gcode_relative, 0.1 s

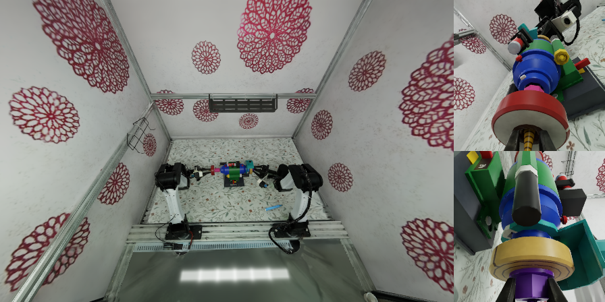R 351 -131 105, 38 93 -3, 9 0 100, 26. L 344 177 105, 17 -99 1, -76 -14 -64, 17. Camera -137 65 878, 65 -1 -76, -2 -100 0

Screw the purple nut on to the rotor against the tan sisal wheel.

T1 G91 G1 X0.0 Y0.0 Z0.0 A0.0 B0.0 C0.0 S0.0
T2 G91 G1 X0.0 Y0.0 Z0.0 A0.0 B0.0 C0.0 S16.6
